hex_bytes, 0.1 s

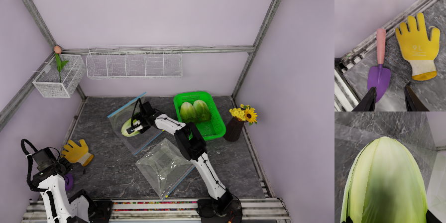R -205 823 569, -68 69 25, -45 -67 59, 68. L -517 771 276, -43 83 36, 62 -2 78, 41. Camera 894, -1 77 63, 100 1 0

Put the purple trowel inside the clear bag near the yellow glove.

83E8197427CE8057EFB457B67D28768068058078C8
